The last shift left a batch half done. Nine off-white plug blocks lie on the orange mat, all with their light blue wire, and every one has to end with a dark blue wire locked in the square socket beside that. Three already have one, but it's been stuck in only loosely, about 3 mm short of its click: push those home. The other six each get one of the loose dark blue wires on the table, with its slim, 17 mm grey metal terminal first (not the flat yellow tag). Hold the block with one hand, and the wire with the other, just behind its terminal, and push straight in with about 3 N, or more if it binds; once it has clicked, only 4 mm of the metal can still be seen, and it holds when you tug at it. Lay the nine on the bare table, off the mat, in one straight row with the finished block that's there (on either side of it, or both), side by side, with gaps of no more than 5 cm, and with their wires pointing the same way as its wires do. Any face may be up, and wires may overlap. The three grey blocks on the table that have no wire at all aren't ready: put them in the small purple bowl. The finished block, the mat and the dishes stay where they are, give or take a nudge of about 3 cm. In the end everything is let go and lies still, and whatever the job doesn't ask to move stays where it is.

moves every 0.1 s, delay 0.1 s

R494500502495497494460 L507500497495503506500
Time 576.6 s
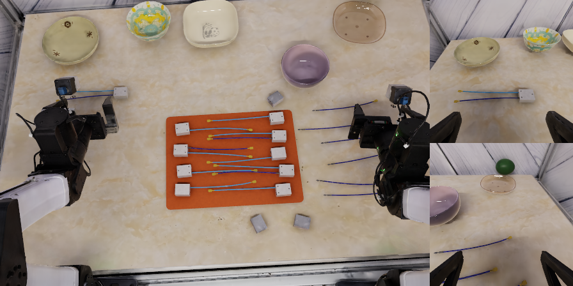C568 R585696346509540591600496493095 L420693353495542590600503504094

R488500503491494488460 L515500493490506511500
R482497505488490482474 L520499491487508516500
R481493507487488479495 L522494492486510519500
R482494506486488478500 L519496490484510520460
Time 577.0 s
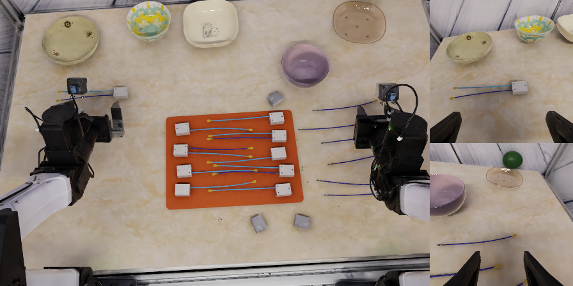C568 R580697347507547588599486500052 L425693351497549587599511498094

R483498504484487477500 L517501487482510521460
R483501501483486477500 L516504485481511520468
R484501500483485477500 L516504484481512520488
R484500500484485478500 L516503484481513520494
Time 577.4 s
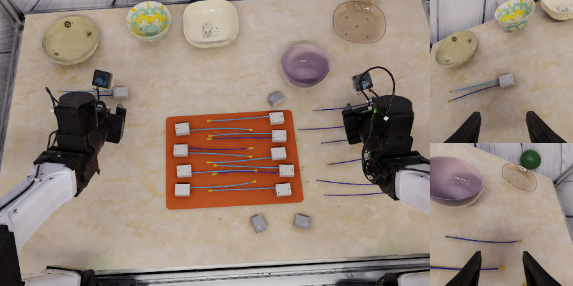C568 R574695349505557582593467517051 L433692350497562579595526483047

R483501501483484479500 L517501483482514519500
R483503501483483479500 L518501483481515518500
R482506500482482480500 L517504482480516518500
R482508498482481480500 L517507482480516518500
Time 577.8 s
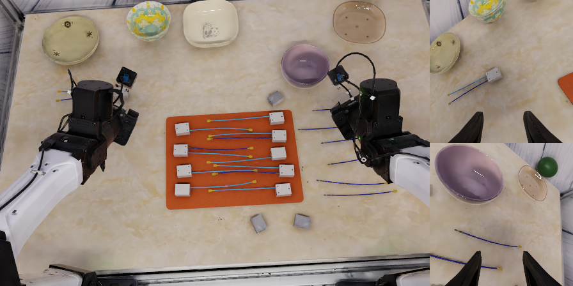C568 R568693351504566575581454535051 L440691347498572569586536464044

R482507498482481480500 L517510480479517517500
R482506499482480481500 L517512479479518517500
R482505499482479482500 L516511480480518516500
R483505498482478483500 L517511480480519515500
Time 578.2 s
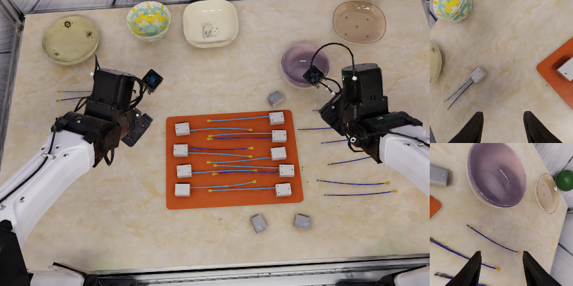C568 R562694353504575566564448556051 L447692344498583556573539444044

R482506496482478483500 L517512480480519514500
R481507496482477484500 L518512480480520512500
R480507496482476485500 L518512479480521511500
R480508497482475486500 L519511479480522510500
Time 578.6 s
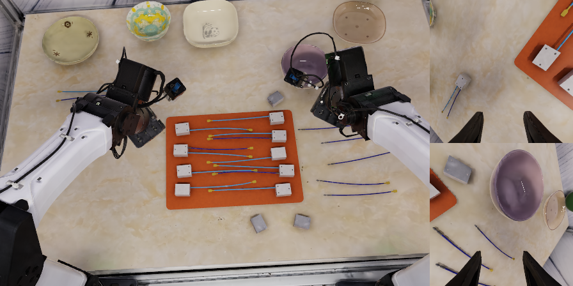C568 R556693355503583556543448574051 L454694342497591542557536426044

R481509498482475487500 L520510479480522509500
R480511499482474488500 L520510478479523507500
R479513499482473489500 L520511476479523507500
R478513499482472490500 L520511476479523506500
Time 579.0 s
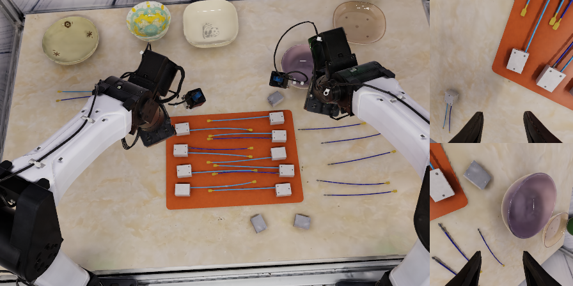C568 R550694358503589545519455587051 L461697339498596528537527411044

R478513498481472491500 L520510475478523505500
R478512498481472492500 L520510474478524504500
R479512497481471493500 L519509474478524503500
R479513495481471493500 L512507476482518502500
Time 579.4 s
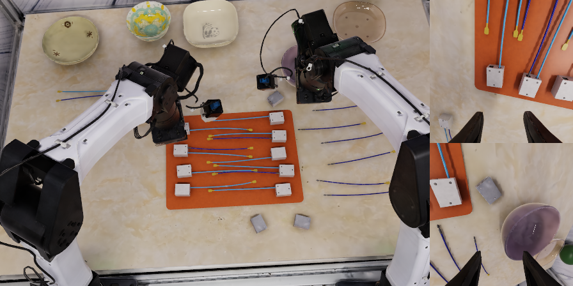C568 R544696362502594535493466594051 L469700337499599513516513402044

R479514493480470494500 L505504479486511502500
R480514491481472495500 L499501482490506502500
R482513489482474496500 L498499486492503502500
R486513486483478497500 L499500488493502501500
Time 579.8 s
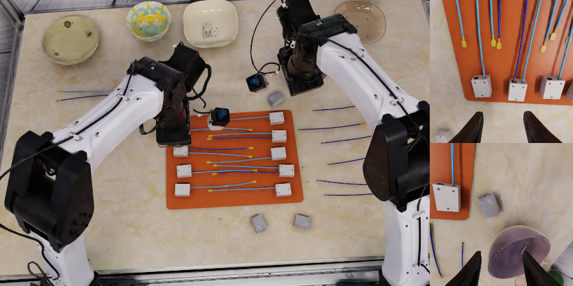C568 R538698367500597524469477592051 L471701335499600505506505400044

R490510484486484497500 L500500489494502501500
R492510483487486498500 L500501490495502501500
R491510484487487498500 L499501492496501501500
R490509488488486499500 L499501495
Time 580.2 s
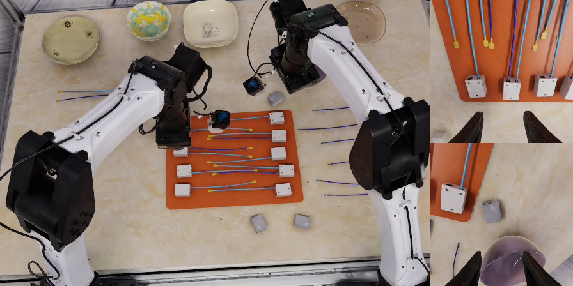C568 R535698367499598517455484588051 L472701332499600501504501400044

R489511489488486499500
R490512486487486499500
R493510484488489499500
R496510481489492499500
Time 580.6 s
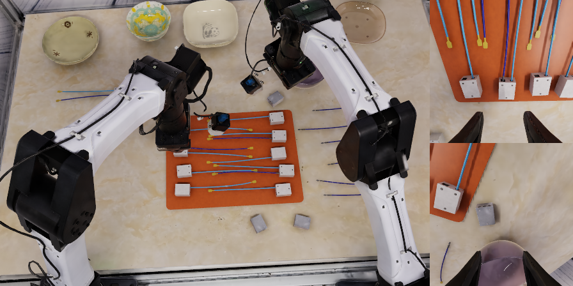C568 R532699370498599514447487583051 L471701331499600499504500400044

R498509479490494498500
R497507482491496499500
R497507484492497499500
R497507486493497499500
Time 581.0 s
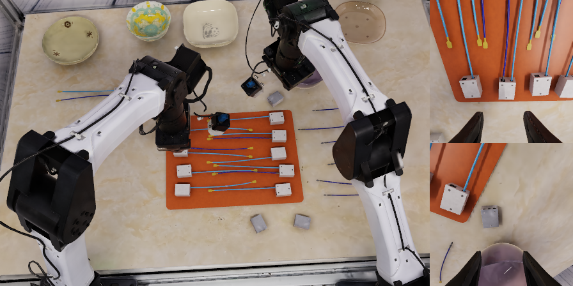C568 R532700368498599510444490582051 L471701331499600499504500400044

R497507488494497499500
R498506492496498500500
R500504496
hold
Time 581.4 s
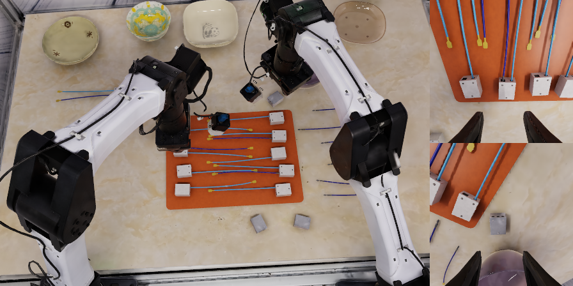C568 R531701365499600505441495581051 L471701331499600499504500400044

hold
hold
hold
R501498502
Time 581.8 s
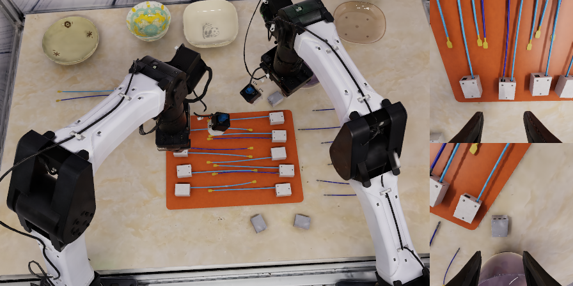C568 R531702364499600504441496581051 L472701331499600500504500400044

R501497502
R500497502
R500497502
R500497502
R500497502
R496506498 L498514497500502500500
R491514495 L496529494500504500500
R493511495 L496528494499504501500
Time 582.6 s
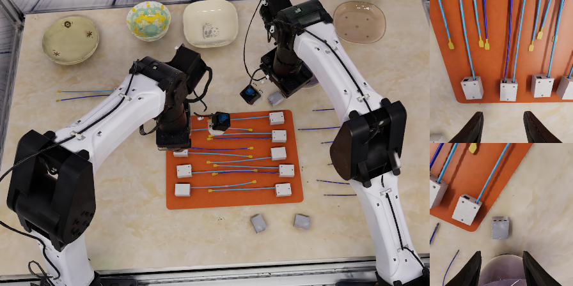C568 R532705364500600502441498581051 L471703331499600500503500400044

R491497503505501502500 L499516498
R491485508507501502500 L502504504
R494490507507502502500 L501507502
R495501504505502502500 L500512500
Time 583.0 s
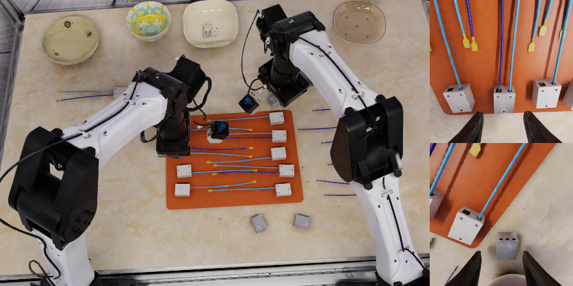C568 R531710362500600501441499580051 L471708330498600499502499400044

R496508503504501501500 L499517499
R495510505504501501500 L498519497
R494505506505501502500 L498517497
R495503505504501501500 L499514498
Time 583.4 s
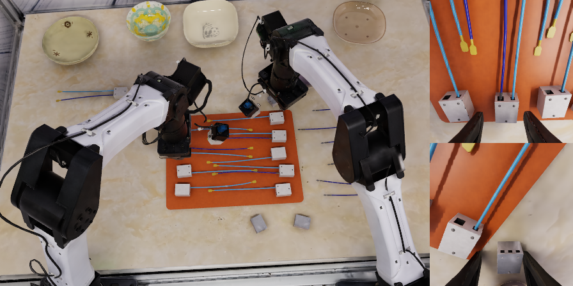C568 R531714362500600502441499581051 L471712331499600500501500400044

R495503505503501501500 L499511499
R495503505503501501500 L499510498
R495503504 L498508497
R495503504 L498506497
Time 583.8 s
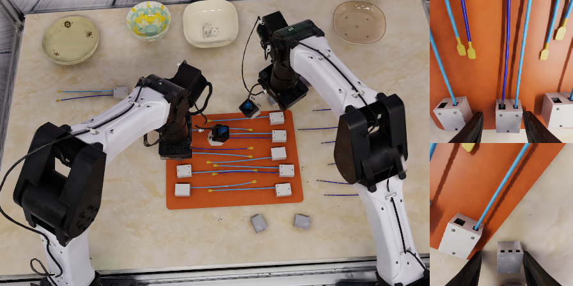C568 R531714362499600503441498581051 L471714331499600501501501400044

R495503504 L498505496
R495503504 L497505496
R495503504502501501460 L498505496
R495502504502501501460 L498503497
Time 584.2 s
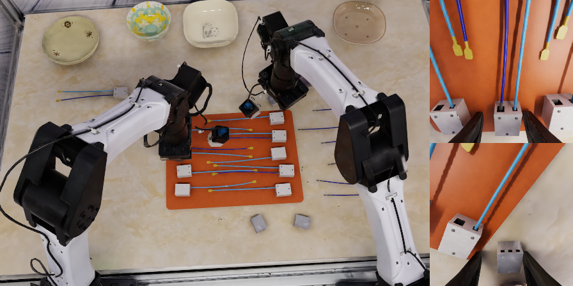C568 R531714362499600503441497581041 L471715331499600500501500400044

R496501502501500500468 L499501499500500500476
R501502497498500499477 L500500500500500500476
R504502494497500499477 L499500498500500500487
R505502494496500499477 L499500497499500500495
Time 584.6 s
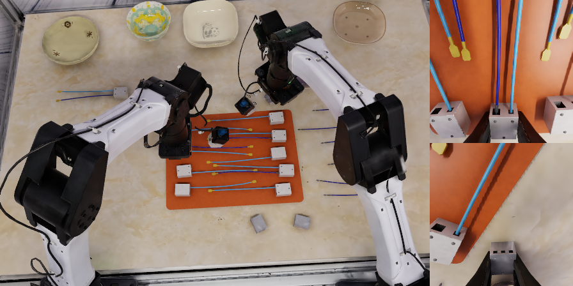C568 R528714364497600508441492581024 L471715331499600500500500400024

R505502494497500499490 L499500497499500500495
R505502494497500499490 L499500497499500500495
R504502495497500499490 L499499498499500500476
R503502495497500499490 L499499497
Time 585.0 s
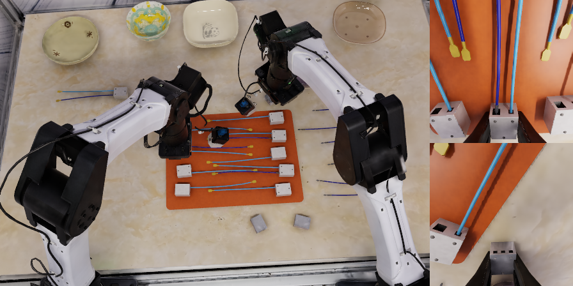C568 R528714364497600508441492581024 L471715331499600500500500400024

R502487495497500499490 L499492498
R501471497 L499486498
R500468501 L499484498
R500455504505502502490 L499473498
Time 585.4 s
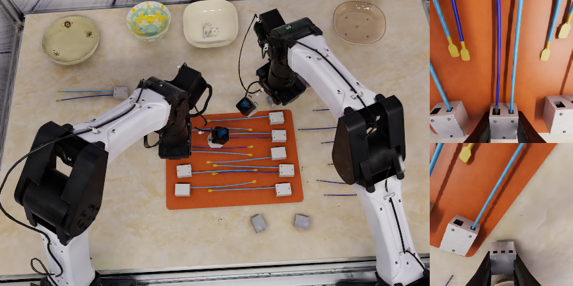C568 R529711362499600504441496581024 L471715330498600500500500400024

R501447503508505503490 L501462501
R502451505510509504490 L504448505503499498490
R502452510513513505490 L505438508505499497490
R502457513515515505490 L504434506505499497490
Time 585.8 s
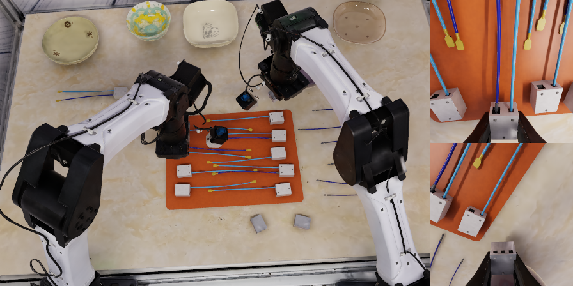C568 R530703361499600504445496583024 L470709329496600497500497400024

R502469514513512504490 L502449503503499498490
R503474517514516505490 L505459502509499499490
R505475520516519506490 L508465503516498500490
R507470522518523507490 L512472507524498500490
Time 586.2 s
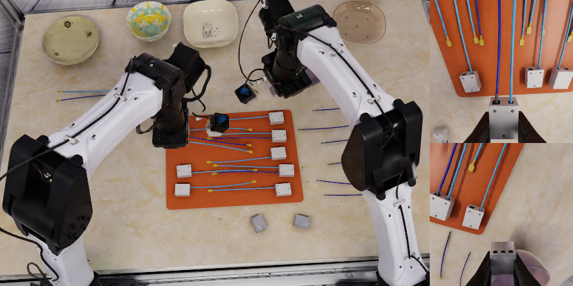C568 R530699361497600509455491589024 L471697330497600500500500400024

R506464526521525508490 L514479512529496499490
R512464536522525509490 L515487519532494498490
R519469543521524509490 L517490525534493497490
R526479548517517507490 L518488528533493496490
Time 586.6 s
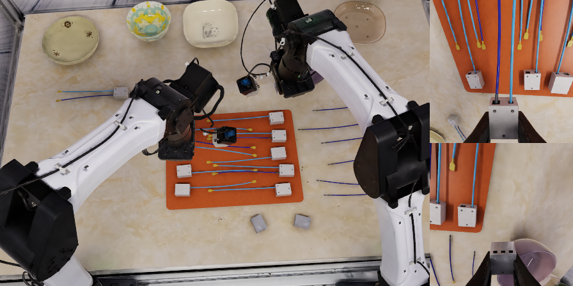C568 R533697363495598517476482595024 L474696327494598519497519402024

R530487550514511505490 L519484529533493495490
R527493549512506503490 L518480529531493494490
R517513539510502502490 L517479528530494493490
R508528527507500501490 L517478527530494493490
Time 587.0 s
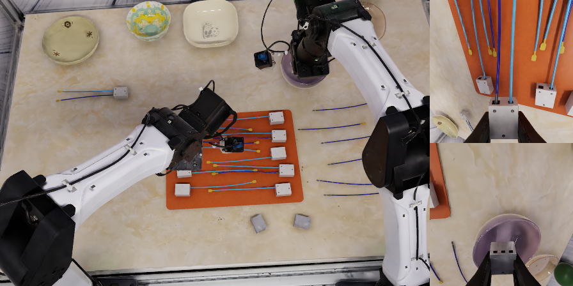C568 R543696375495596526490474596024 L477699328491591539497539408024

R502534520506498501490 L517478525529494492490
R498528520508498502490 L520477525532494492490
R497520519509498502490 L521477526535494491490
R495506519509498502490 L523475526537494491490
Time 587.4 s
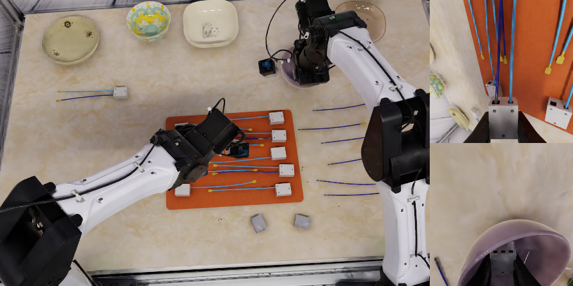C568 R546708376495597524491476597024 L480701330489582556496556418024

R496497519509498502490 L523473527539494490490
R496496515507499502490 L520471526531494489490
R497496513506499501490 L515472523523494490490
R497496513506499501515 L511474521516495491490
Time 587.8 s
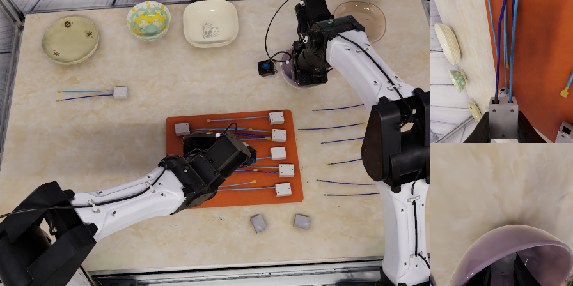C568 R545709377495596526490473596024 L484700332491566575496575434024

R497496513506499501515 L508479517512496493490
R498496512506499501514 L506483514509496494490
R498498507504499501500 L506485511508496495490
R499499504 L505487509506497495490
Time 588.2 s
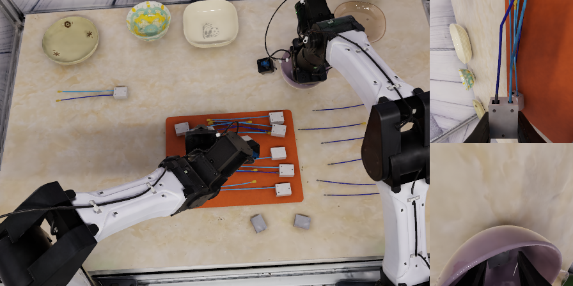C568 R545708380493595530490469595038 L485697335491560579499580440024

L505490507505498496490
R500484500 L505492506503499496490
R500469499 L504494504502499497490
R500464500 L503496502
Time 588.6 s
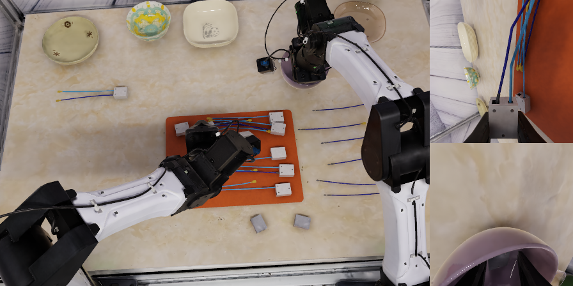C568 R544708381493595531490468594038 L485695336491557582502582443024

R496456497499500502500 L501498501
R493456489496500503500
R491456483493500504500
R482470473488501508500
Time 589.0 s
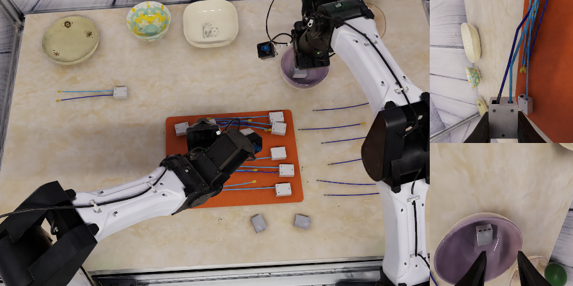C568 R543694382490594534490465593038 L486694337492556582504583444024

R473486463483501512500
R471501460481501512500
R466503459481500513500
R463498461482501515500
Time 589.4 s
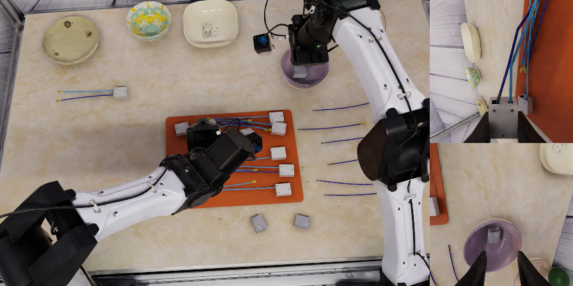C568 R537688376481595524492474596038 L486694337492556582504583444024

R467494466485502514500
R465490466485502515486
R464488465484502516486
R467488467485502515492
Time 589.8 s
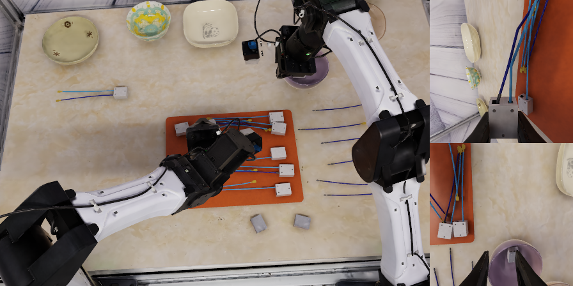C568 R528688367470595511494487599029 L486694337492556582504583444024

R465487465485502516500
R463486463484501517500
R467484466485501515500
R464475466487501516500
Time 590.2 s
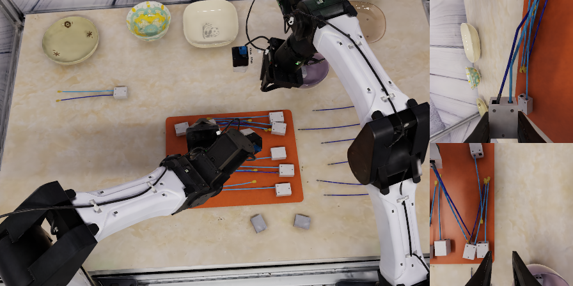C568 R519690359458590496495502600025 L486694337491556582504583444024

R462472464486502517500
R467474466487502515500
R465470467488502516500
R466468470489502517500
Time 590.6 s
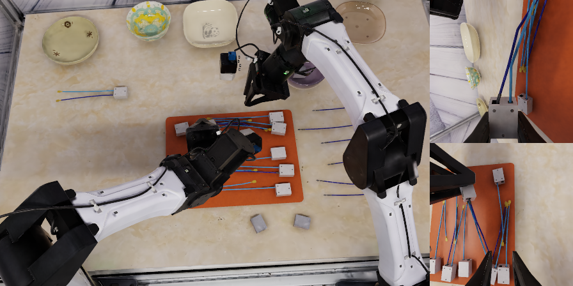C568 R510689350447583483494516599025 L486694337491556582504583444024

R468468472490502516500
R475470478493501513500
R480478484496501509500
R485484488499501507500
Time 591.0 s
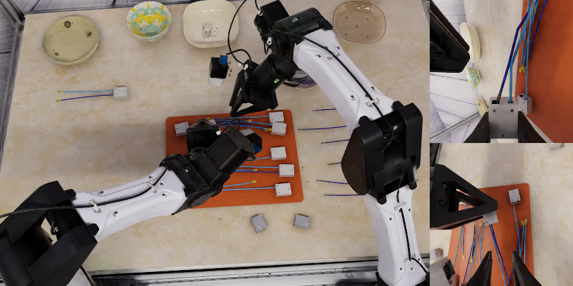C568 R502688343439575475492525596025 L486694337491556582504583444024

R488488490500502505500
R488488492501501504500
R489485495502501504500
R490484495502501504500
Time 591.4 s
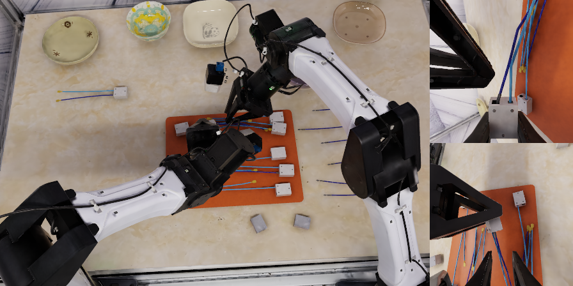C568 R500691341437573474492527596025 L486695337492556582504583444024

R491485494501501503500
R491485493501501503500
R491484494502501503500
R493483493501501503500
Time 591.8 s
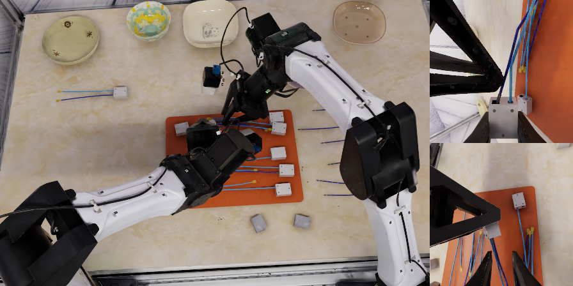C568 R498693340437573474493527596025 L486695337492556582504583444024

R495480495501501503500
R496477496502501503500
R496477496502501503500
R496477495501500503500
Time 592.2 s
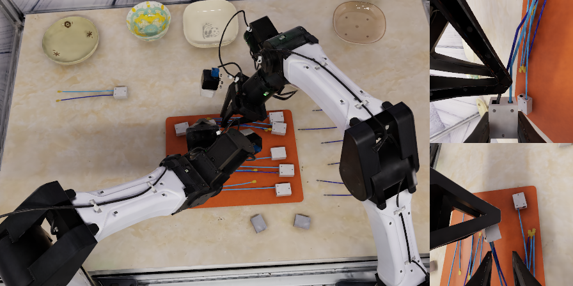C568 R498694340437573475493527596025 L486695337492556582504583444024

R497477495501500503500
R497480495
R497485496
R498493497
